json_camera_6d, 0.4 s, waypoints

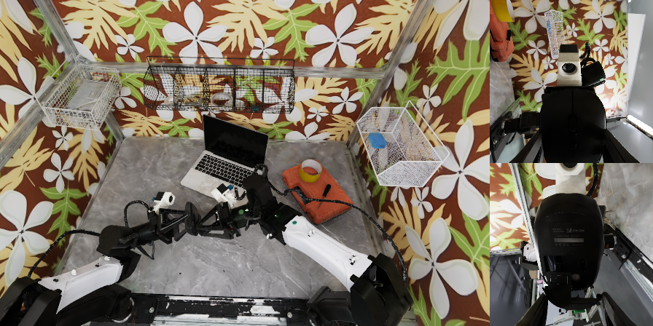R -111 179 652, -95 32 3, 21 56 80, 52. L -159 157 675, 94 -33 -2, -21 -57 -80, 56. Camera 888, 0 -61 -79
{"right": {"position": [-0.111, 0.179, 0.652], "rotation": [-0.236, -0.762, 0.603, 0.215, 0.565, 0.797], "gripper": 0.052}, "left": {"position": [-0.159, 0.157, 0.675], "rotation": [-0.249, -0.757, 0.605, -0.215, -0.566, -0.796], "gripper": 0.056}}

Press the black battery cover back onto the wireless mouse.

{"right": {"position": [-0.112, 0.175, 0.651], "rotation": [-0.218, -0.770, 0.599, 0.211, 0.563, 0.799], "gripper": 0.050}, "left": {"position": [-0.159, 0.157, 0.675], "rotation": [-0.247, -0.757, 0.605, -0.214, -0.566, -0.796], "gripper": 0.046}}
